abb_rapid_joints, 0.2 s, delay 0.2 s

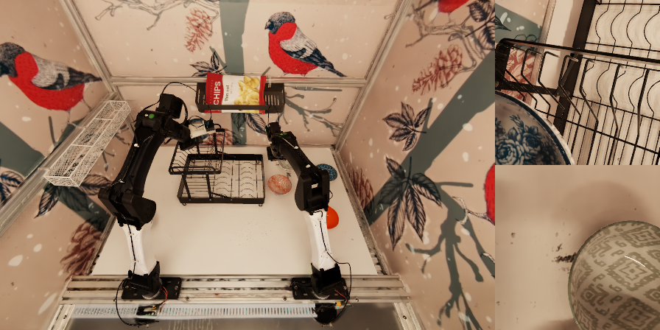R joints 16 137 131 -59 19 8, 555 -197 122, 48 -19 -86, 0 -98 22, 33. L joints -12 115 137 -74 18 64, 460 152 312, 49 -40 -77, -87 -24 -43, 6. Camera -139 -32 861, 65 -1 -76, 0 -100 1
T_ROB_R: MoveAbsJ [16.1,136.8,131.3,-58.6,18.7,8.4], vmax, fine, tool0;
T_ROB_R: g_MoveTo 33.5;
T_ROB_L: MoveAbsJ [-11.9,115.4,137.2,-74.3,17.8,63.7], vmax, fine, tool0;
T_ROB_L: g_MoveTo 6.3;

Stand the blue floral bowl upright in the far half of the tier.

T_ROB_R: MoveAbsJ [15.7,138.3,129.5,-55.1,18.5,8.0], vmax, fine, tool0;
T_ROB_R: g_MoveTo 39.7;
T_ROB_L: MoveAbsJ [-11.0,123.2,145.5,-79.0,19.2,63.9], vmax, fine, tool0;
T_ROB_L: g_MoveTo 0.0;
